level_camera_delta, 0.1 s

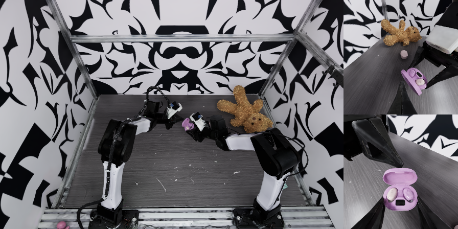R 114 799 535, -67 50 55, 64 1 77, 58. L 59 765 574, 91 35 23, 26 -2 -97, 0. Camera 879, 1 78 62, 100 -1 0

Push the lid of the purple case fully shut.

R500496501501500500493 L519494479500500500500
